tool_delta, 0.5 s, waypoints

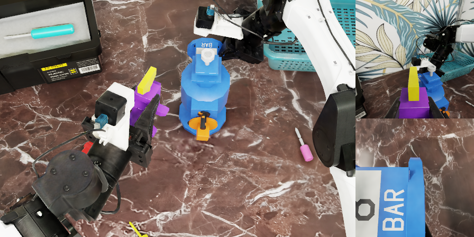R 81 764 484, -54 84 2, 6 2 100, 9. L -60 587 295, 44 4 90, 90 1 -44, 32. Camera 857, -1 91 41, 100 1 0

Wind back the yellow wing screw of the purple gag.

R501493480499500500491 L500500500500501499468
